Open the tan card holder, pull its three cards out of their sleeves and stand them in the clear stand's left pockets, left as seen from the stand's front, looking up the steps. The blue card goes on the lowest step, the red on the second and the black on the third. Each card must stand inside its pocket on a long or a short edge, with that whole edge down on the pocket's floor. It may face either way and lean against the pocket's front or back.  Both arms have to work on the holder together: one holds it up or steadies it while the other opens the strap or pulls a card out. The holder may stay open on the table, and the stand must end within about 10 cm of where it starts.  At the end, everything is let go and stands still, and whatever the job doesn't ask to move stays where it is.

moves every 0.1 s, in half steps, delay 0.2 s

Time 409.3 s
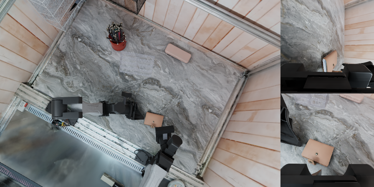C583 R530788235493572569599499511030 L503793252589545496543412477034

R498496500502486502471 L509478478493504488516
R498492500500494502471 L513480477494506490516
R496490500500498502485 L511480477496506490508
R496490500 L507490480496506496500
R498490500 L505488480496506496500
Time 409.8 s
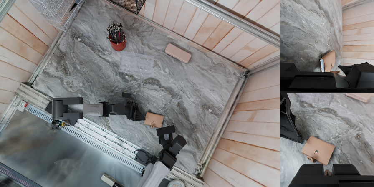C583 R531790234487572568598500519000 L504792252591542497540411478049

R498490500 L505488480496506496500
R498490500 L505488480498506496500
R496490500 L505488480498506496500
R498490500 L503488482496506496500
R498490502 L501488488496504496500
R498496502 L502488490498504496500
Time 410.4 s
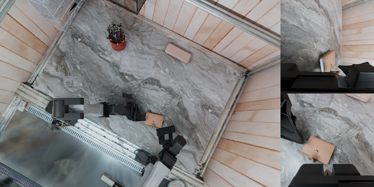C583 R531790234486572568598501519000 L505792251591541496540411478049

L502488492
L502490494
L502490496
L502490500
L502490502
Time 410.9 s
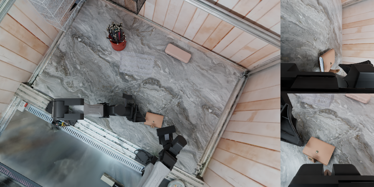C583 R531789234486572568598501519000 L505792249591541495539411478049

L504490502
L504490502
L504492502
L504492502
L502492502
L502492502
L502494500
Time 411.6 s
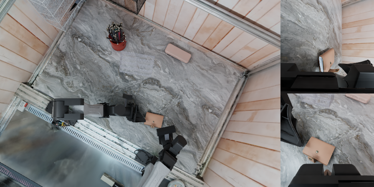C583 R531789234486572568598501519000 L505791249591541494539411478049

L500496500
L500496500
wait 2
L506498492500502500500
L509498486
L511498481500504498500
L507504484
L504510490
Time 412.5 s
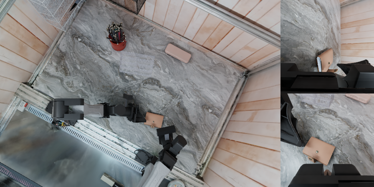C583 R531789234486572568598501519000 L506789248592539493536410478049

L504514496
L504514496
L504516498
L502518496
L500520498
